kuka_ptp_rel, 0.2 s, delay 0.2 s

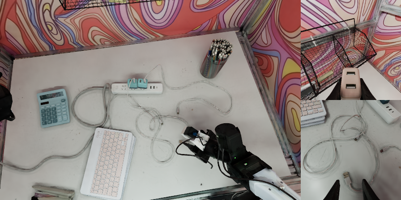R joints 17 64 19 -4 -23 -28, 241 -164 67, 47 55 -69, 78 -62 4, 36. L joints -8 94 108 -50 -54 -32, 414 390 410, 56 75 -35, 81 -59 3, 26. Camera 149 -10 792, 35 -5 -94, -15 -99 0

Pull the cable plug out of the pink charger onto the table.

R: PTP_REL {A1 0.22, A2 -0.14, A3 -0.09, A4 0.12, A5 0.27, A6 0.26}
R: GRIP(36.8)
L: PTP_REL {A1 -0.01, A2 0.26, A3 0.44, A4 -0.47, A5 -0.13, A6 -0.20}
L: GRIP(0.0)
